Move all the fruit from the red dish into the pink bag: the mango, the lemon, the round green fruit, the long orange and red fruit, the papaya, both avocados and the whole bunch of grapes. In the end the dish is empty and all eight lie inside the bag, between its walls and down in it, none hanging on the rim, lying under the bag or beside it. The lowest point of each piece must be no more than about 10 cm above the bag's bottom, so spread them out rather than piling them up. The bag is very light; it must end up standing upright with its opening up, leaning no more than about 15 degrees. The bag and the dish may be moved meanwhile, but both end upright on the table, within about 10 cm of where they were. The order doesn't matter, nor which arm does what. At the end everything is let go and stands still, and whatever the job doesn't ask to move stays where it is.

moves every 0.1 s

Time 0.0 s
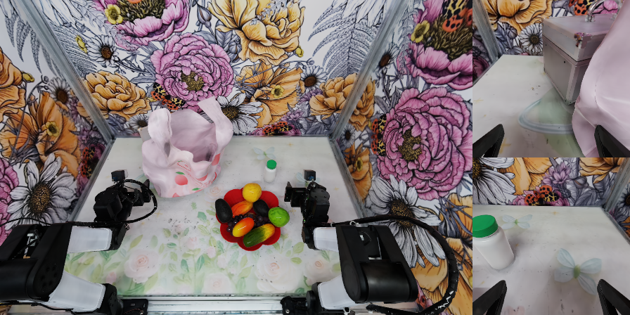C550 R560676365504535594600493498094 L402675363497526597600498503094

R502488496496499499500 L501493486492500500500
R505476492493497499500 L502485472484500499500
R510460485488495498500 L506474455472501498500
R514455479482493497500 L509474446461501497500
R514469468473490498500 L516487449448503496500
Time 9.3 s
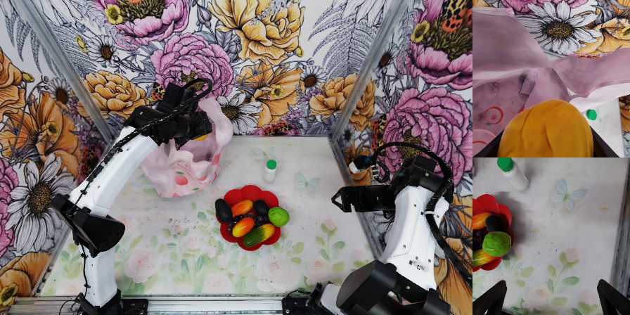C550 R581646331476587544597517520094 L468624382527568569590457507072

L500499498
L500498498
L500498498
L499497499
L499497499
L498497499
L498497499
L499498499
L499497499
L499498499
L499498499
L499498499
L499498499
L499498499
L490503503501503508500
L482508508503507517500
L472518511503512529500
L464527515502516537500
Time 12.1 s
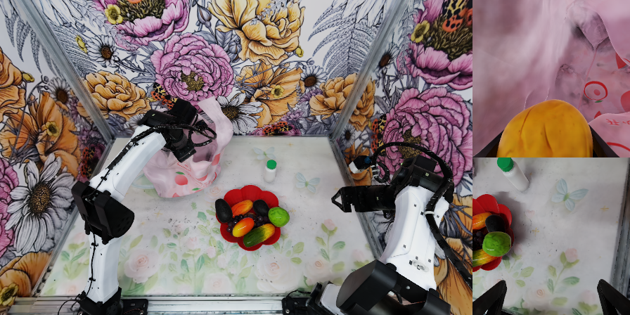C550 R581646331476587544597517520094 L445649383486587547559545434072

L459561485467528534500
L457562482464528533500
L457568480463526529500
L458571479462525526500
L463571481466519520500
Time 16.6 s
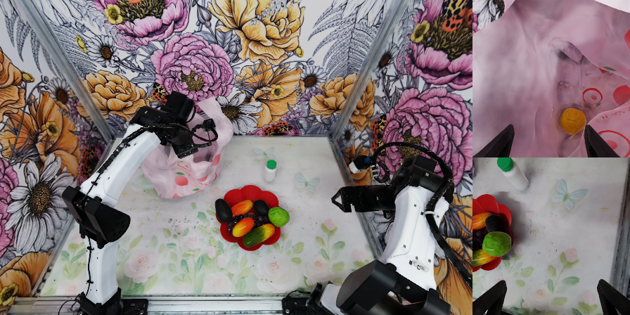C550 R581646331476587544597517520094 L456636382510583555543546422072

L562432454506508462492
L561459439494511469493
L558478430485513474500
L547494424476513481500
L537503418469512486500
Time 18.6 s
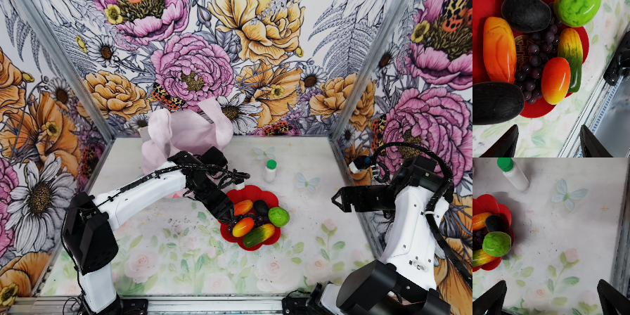C550 R581646331476587544597517520094 L491664326551584479549452427064

L504489498502501495500
L502494499
hold
L500503500
L500503500
L500503500
L500503500
L500503500
L500503500
L500503500
L499503500
L499503500
L499503501
L499503501
L499502501
L499502501
L499502501
L500502501
L510518496502503500500
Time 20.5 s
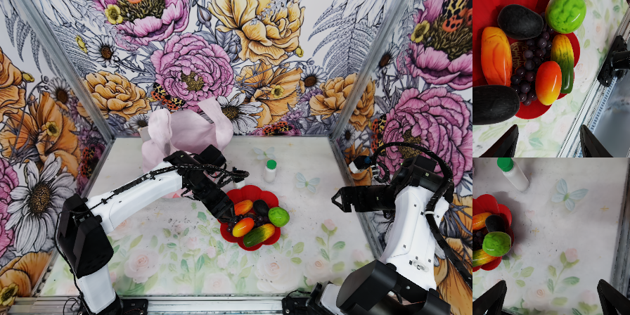C550 R581646331476587544597517520094 L492662325554582480546451426064

L521533491504507499500
L530546488505508499500
L535549490506507498500
L529536499506503497500
L523522505506500496500
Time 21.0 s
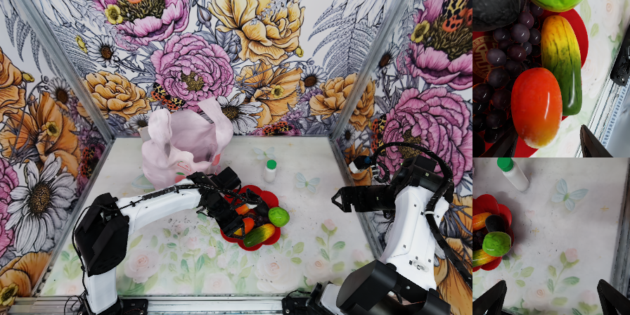C550 R581646331476587544597517520094 L501679318550583475539453421064

L516509509505498496500
L512505507504498497500
L507505505503498499500
L505505503
L503503502501498500495
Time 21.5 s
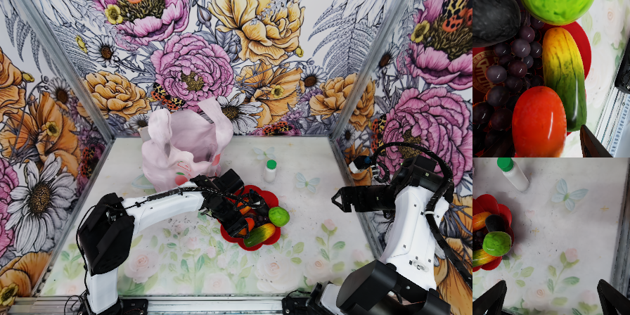C550 R581646331476587544597517520094 L504681320553582478538454419063

L503502503501498500495
L502502502501498500492
L502502502500499500492
L502502501500499500492
L501501500500499500492
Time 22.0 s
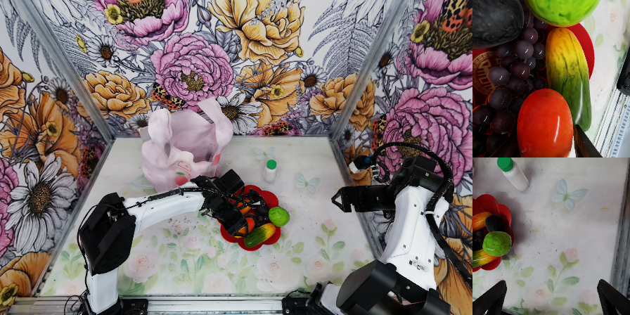C550 R581646331476587544597517520094 L504682320553582479539455420050

L501499500500500500492
L501499500500500500492
L500499500500500500492
L500499500500500500492
L500499500500500500495
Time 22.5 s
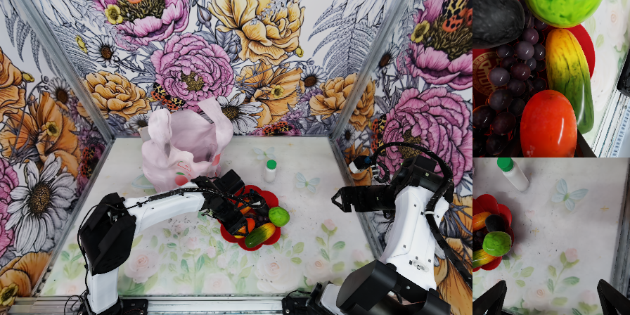C550 R581646331476587544597517520094 L504682320553582479539455420044

L500499500500500500506
L500485500
L499471501500499500500
L495447506500494500500
L492426510501489500500
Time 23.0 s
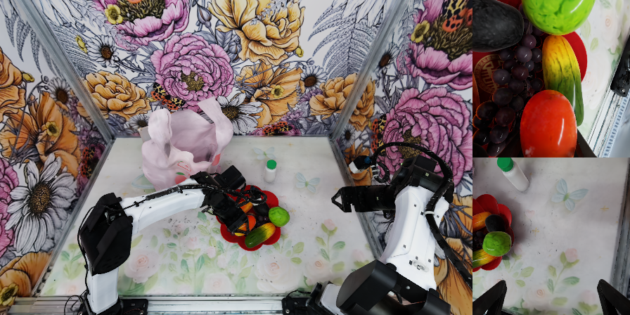C550 R581646331476587544597517520094 L505676321553583480541454421044

L482414516501480500500
L473406519501474500500
L462411526500465500500
L457419531499460500500
L456432535497456499500
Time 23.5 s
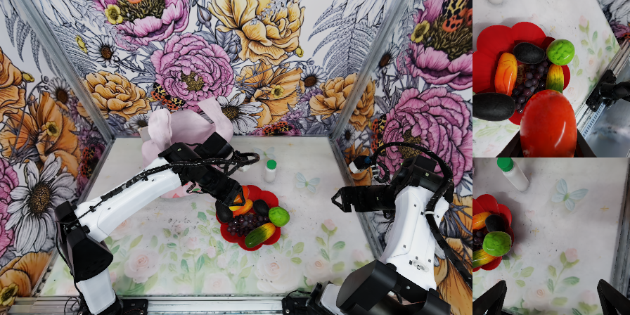C550 R581646331476587544597517520094 L499647329558581498561455435044

L459439537497454498500
L462445542497452495500
L465448547498451493500
L469456554499451491500
L473466560499451489500
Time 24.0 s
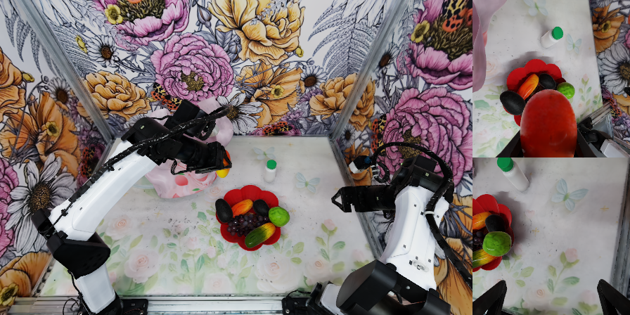C550 R581646331476587544597517520094 L488623346556576533583447482044

L474484565498451489500
L472494569498451488500
L470496568500454487500
L468492566503457487500
L469491557505463488500
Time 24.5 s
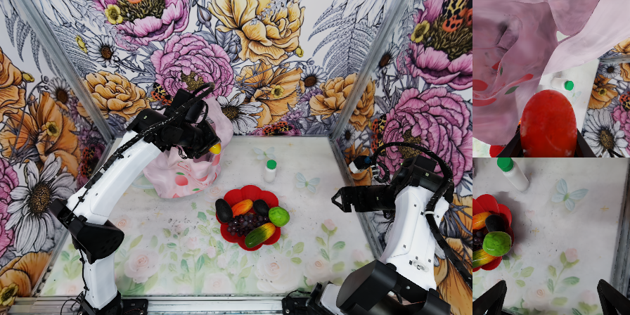C550 R581646331476587544597517520094 L480625366541574553575440527044

L472490550506468489500
L480490533506478492500
L487490522506486495500
L492491514505492497500
L493493510504495499500
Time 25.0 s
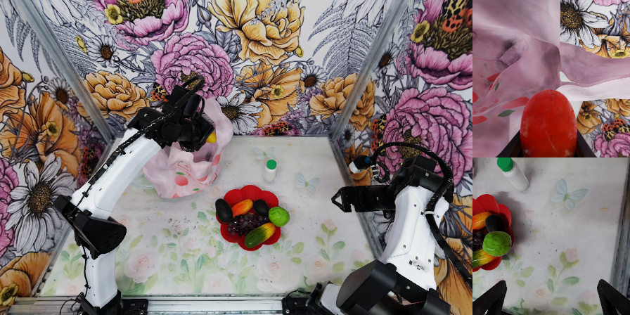C550 R581646331476587544597517520094 L475625376533570564561433542044

L493494509503496499500
L493495508503497500500
L494495507503497500500
L495496506503498500500
L497497503
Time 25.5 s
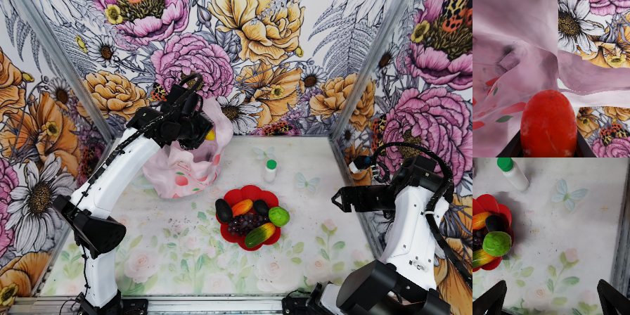C550 R581646331476587544597517520094 L474624378531568567559431542044

L499499501
hold
L499498498
L499497498
L499497498
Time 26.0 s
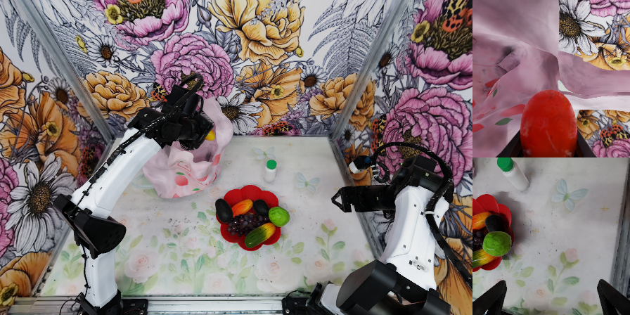C550 R581646331476587544597517520094 L474624379531568567559432542044

L499496498
L499496498
L499496498
L499496498
L499496498
L500496498
L500497498
L500497498
L500498498
hold
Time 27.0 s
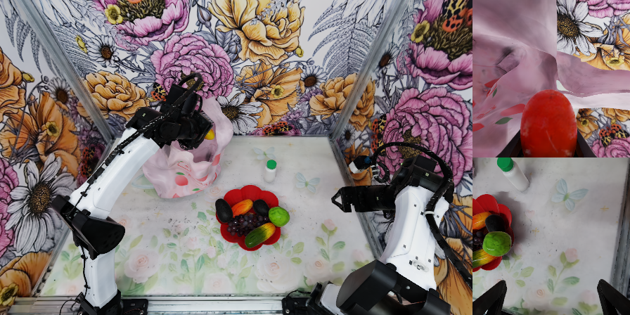C550 R581646331476587544597517520094 L474623379531567567559431542044

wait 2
L501502500
L487509507497493500500
L474515514495487501500
L459531521491477501500
L449546526488469502500
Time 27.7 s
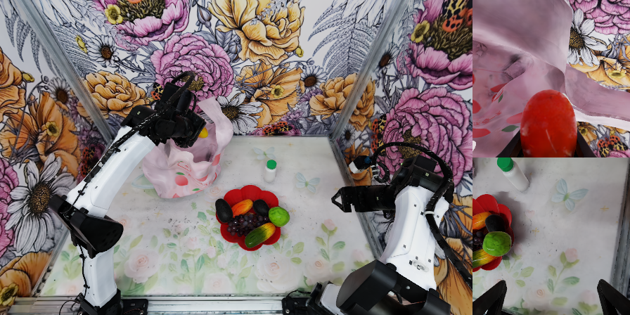C550 R581646331476587544597517520094 L468624381526568568555432547044

L453565524484465504500
L460584521481464506500
L468597514479464507500
L470599508479464508500
L468597503481466509500
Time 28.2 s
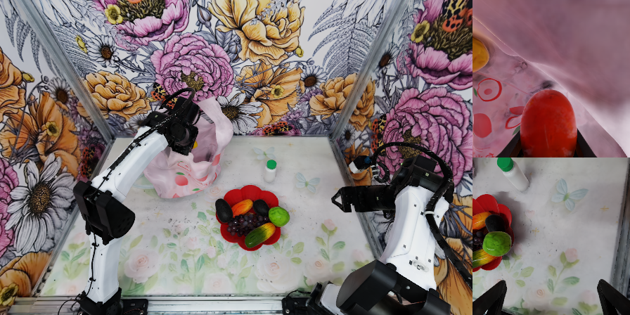C550 R581646331476587544597517520094 L454650388493582557531447579044

L467594500483467510500
L469589498486472510500
L472587498489476509500
L477579499492483508500
L482570502495487506500
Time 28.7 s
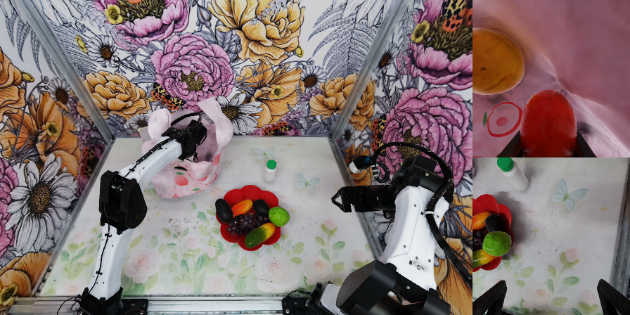C550 R581646331476587544597517520094 L445678388473588540512462592044

L487552505498491504500
L490540505499494503500
L492531503499496503500
L493528501498496504500
L493526499497497504500
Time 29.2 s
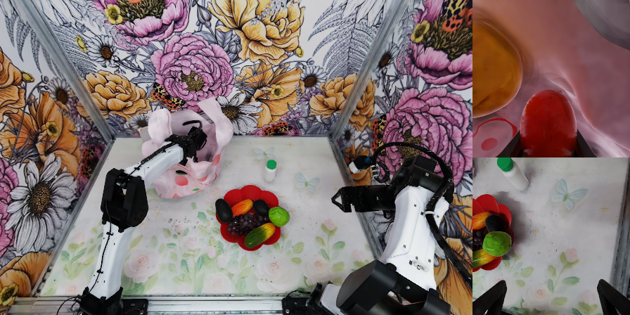C550 R581646331476587544597517520094 L444686390472587541508460591044

L492525497496497504500
L492525496495497505514
L492525495495497505511
L492524494495497505506
L492523494495497504500
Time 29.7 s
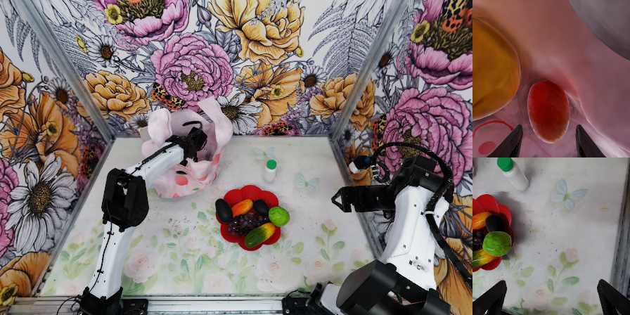C550 R581646331476587544597517520094 L444687391471587540508460591055

L493521495495497504500
L495515495496498503500
L497506496497499502500
L499500498
L500496499
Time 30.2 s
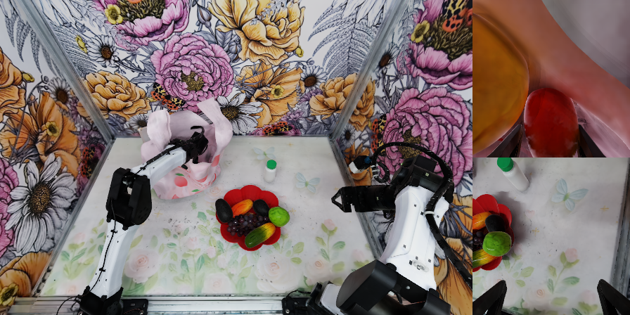C550 R581646331476587544597517520094 L442693390467587536507464593055

L501495501
L501495502
L501495502
L501497502
L501498501
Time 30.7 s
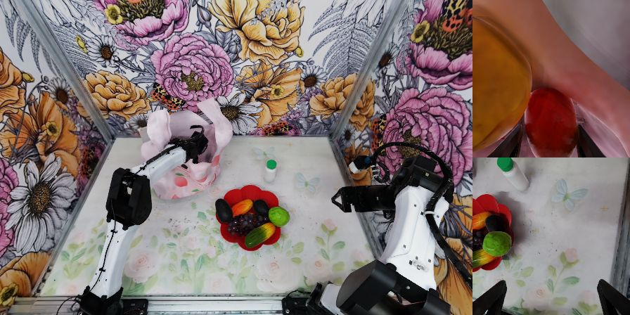C550 R581646331476587544597517520094 L442692390467587536507464593055

L501498501
L501498501
L501498501
L501498501
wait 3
L502484495501501499500
L505468490501503499500
L512442486503509499500
L518416484505514498500
L528400488508523498500
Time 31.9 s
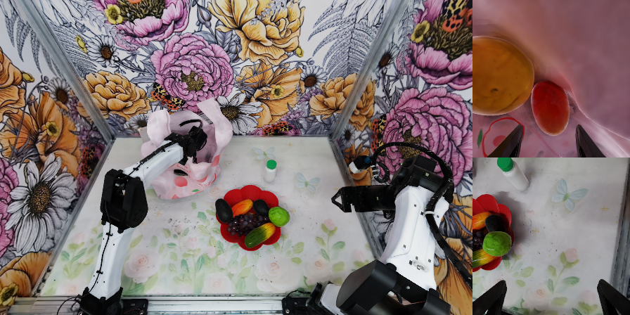C550 R581646331476587544597517520094 L444679387469586540513463592055

L535397491510531498500
L537406490510536501500
L537416487510538503500
L538421484511540505539
L541420480514541506539
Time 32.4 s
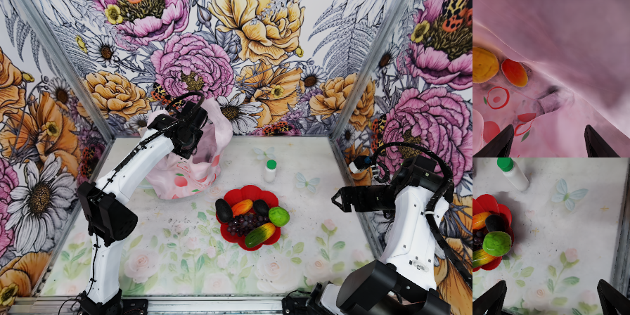C550 R581646331476587544597517520094 L455647385486579560543451575074

L546424470513543508521
L550428463513545509500
L555446453508547511500
L556466444503547514500
L556486440499547516500
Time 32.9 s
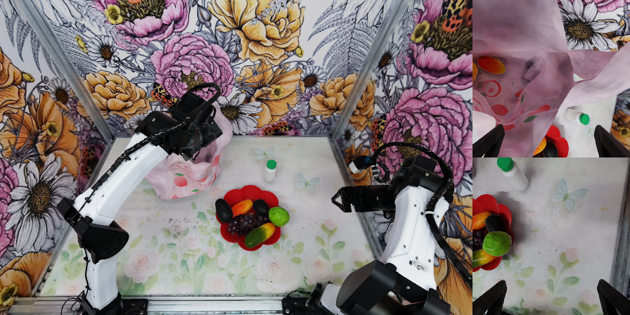C550 R581646331476587544597517520094 L472625371511572569580452537094

L555499438498547518500
L554507439497547517500
L552511440497547517500
L552518443498547516500
L553525446498547515500
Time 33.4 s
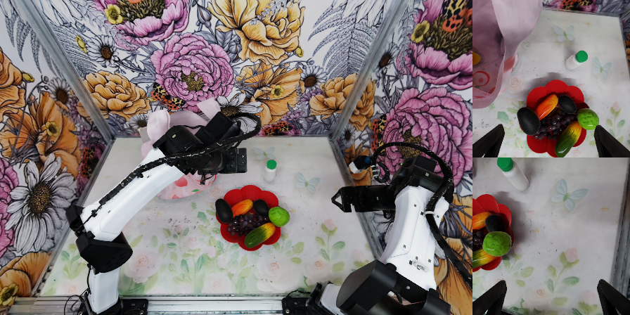C550 R581646331476587544597517520094 L494629347530580552595476483094

L557535451499547515500
L559546455499547515500
L562557460500547514500
L564562463501547512500
L561558471502543508500
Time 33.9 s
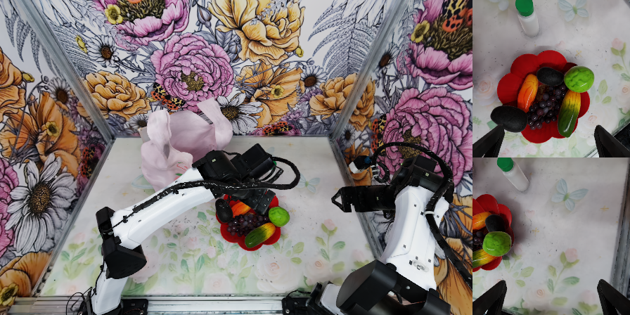C550 R581646331476587544597517520094 L513646331535588532575493435094

L559553478503540504500
L549545487504534501500
L541541494504528499500
L529526496503520497500
L522513496502513496500
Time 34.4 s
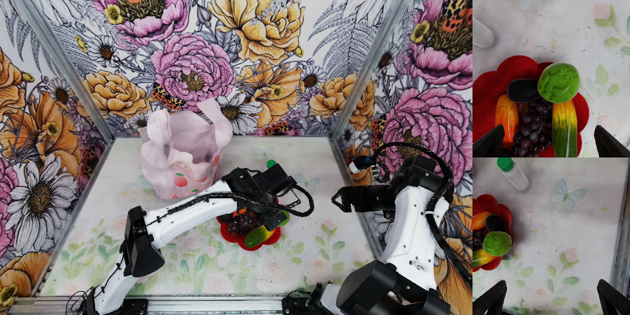C550 R581646331476587544597517520094 L525662329538590523551501414094

L517505495501509496500
L515503495500506496500
L513504494499505496500
L513504494499505496500
L511505495499504497500
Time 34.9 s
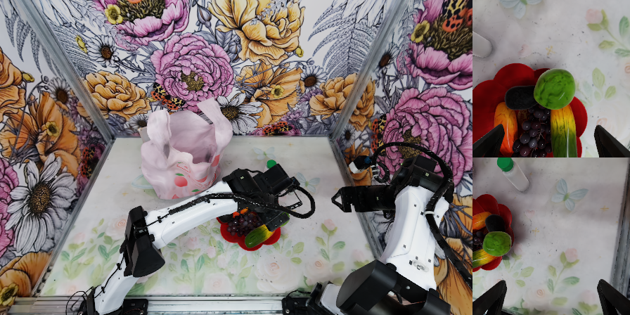C550 R581646331476587544597517520094 L527661329541588523547501412094

L507506495498503499500
L503506497
L500504499
hold
L499498501
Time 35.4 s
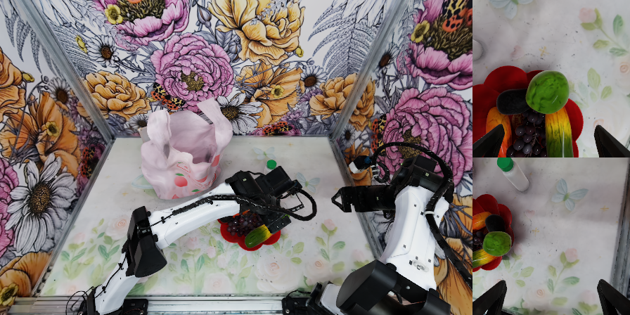C550 R581646331476587544597517520094 L529663328543588520545498411094

L499498501
L499498501
L499498501
L499498501
L499498501
L499498501
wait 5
L507517505
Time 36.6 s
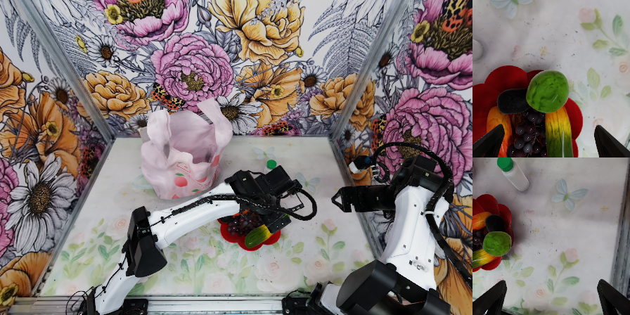C550 R581646331476587544597517520094 L529663328543588520545498411094

L514534509
L521548513
L524555514
L520544511
L516528509502500497500
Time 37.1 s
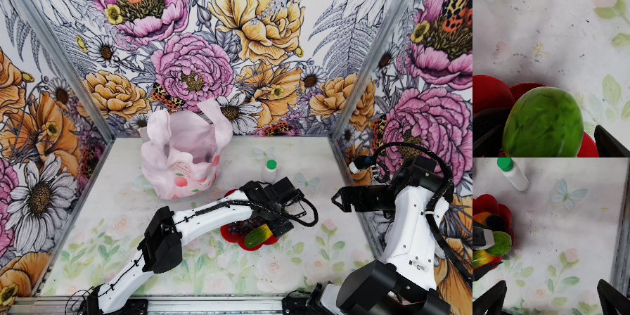C550 R581646331476587544597517520094 L535681330540590518545498411094

L513509507503500496500
L511500506503500495500
L507501504502500497500
L505503504
L504503503501500499495
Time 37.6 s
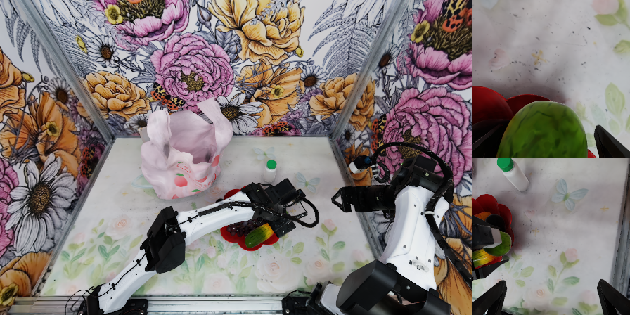C550 R581646331476587544597517520094 L537683332542589519545498411093

L503503502501500499495
L503500502501500499492
L503498502501500498492
L502498502501500499492
L502499501501500499492
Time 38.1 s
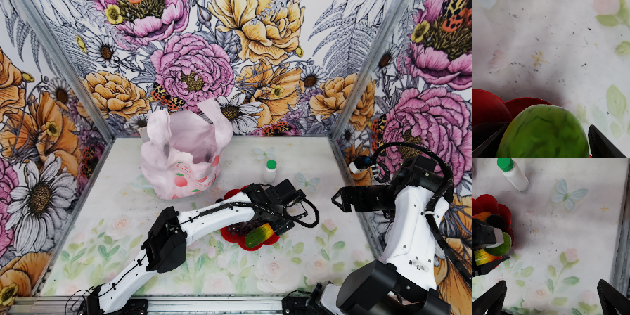C550 R581646331476587544597517520094 L538684332543588520545498411080

L501499501501500499492
L500500501500500500492
L499500500500500500492
L499501499500500501492
L499501499500500501492
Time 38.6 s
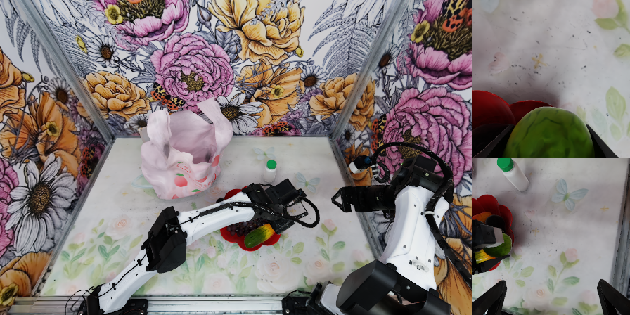C550 R581646331476587544597517520094 L539684332543588520545498411071

L499501499500500501495
L499500500499500500495
L498487500500499498506
L497474500501499497500
L490451502502496493500
L484427505503494490500
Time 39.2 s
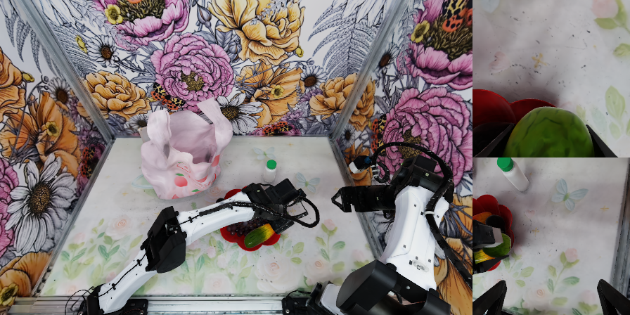C550 R581646331476587544597517520094 L538682332543588520545498411070

L471407509502489487500
L463396515501484485500
L450404518498480486500
L443418518494477489500
L438433518491475491500
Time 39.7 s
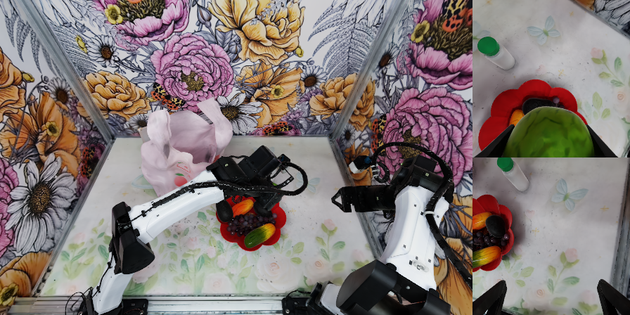C550 R581646331476587544597517520094 L523648339552579531561491421070

L436441518490474492500
L434443521490472490500
L432439523492471488500
L431443528493469486500
L432448532493468485500
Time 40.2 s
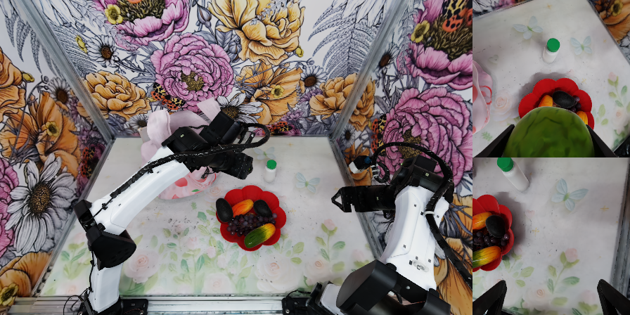C550 R581646331476587544597517520094 L501633351547579541582479446070

L434461537494468484500
L436470540494468484500
L443479538495470484500
L451483537497473484500
L463485531499478485500
